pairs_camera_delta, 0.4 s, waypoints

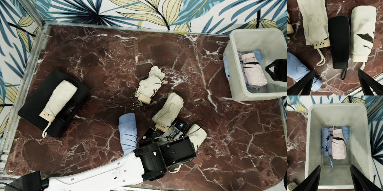R 456 -92 623, -3 -22 98, 100 -3 2, 64. L 67 176 651, 18 6 98, 77 61 -18, 93. Camera 764, 0 -32 -95

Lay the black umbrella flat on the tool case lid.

R: position x=+0 y=-2 z=+2 rotation rx=+0.1 ry=-0.2 rz=+0.1 grip=+1 | L: position x=+6 y=+4 z=+8 rotation rx=-0.3 ry=+0.2 rz=-0.4 grip=+1
